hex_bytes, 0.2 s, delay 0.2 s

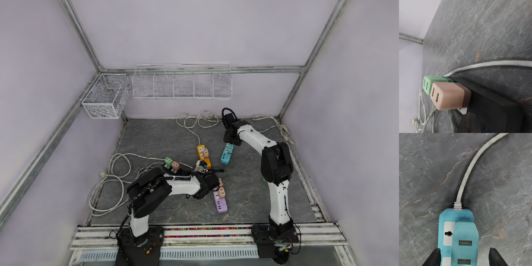R 202 796 590, 16 90 40, 94 -3 -33, 47. L -82 813 393, -45 46 76, 57 81 -15, 0. Camera 884, 0 77 63, 100 0 0

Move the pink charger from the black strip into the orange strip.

7E873E7038948106FF7C98027F97FD7FB7FD7F4FFF
